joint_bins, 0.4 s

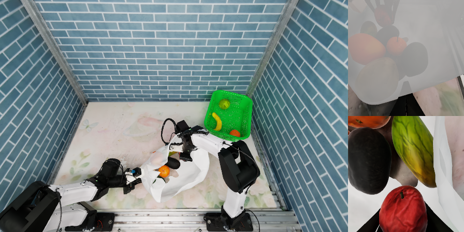R joints 31 104 70 -48 1 -50, 306 -126 48, 12 7 -99, 98 -17 11, 57. L joints -28 73 9 20 38 32, 172 92 35, 20 -81 -55, -97 -23 -2, 0. Camera -115 -55 880, 64 -1 -77, 0 -100 1

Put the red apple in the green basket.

101 118 177 92 130 168 43 128 128 128 128 128 128 0
